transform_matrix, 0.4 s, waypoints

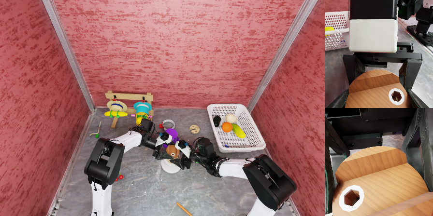R 319 1 100, 29 87 -39, 94 -33 -3, 66. L 322 14 138, -22 -93 -29, -97 23 1, 68. Camera -97 72 888, 69 0 -72, 1 -100 2
right matrix: 0.150 0.944 0.292 0.319 0.360 -0.328 0.873 0.001 0.921 -0.026 -0.389 0.100; gripper: 0.066
left matrix: -0.059 -0.974 -0.219 0.322 -0.281 0.227 -0.933 0.014 0.958 0.007 -0.287 0.138; gripper: 0.068

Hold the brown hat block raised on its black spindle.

right matrix: 0.150 0.945 0.292 0.319 0.351 -0.327 0.877 0.003 0.924 -0.029 -0.381 0.101; gripper: 0.091
left matrix: -0.060 -0.974 -0.220 0.322 -0.282 0.228 -0.932 0.014 0.958 0.006 -0.288 0.138; gripper: 0.063
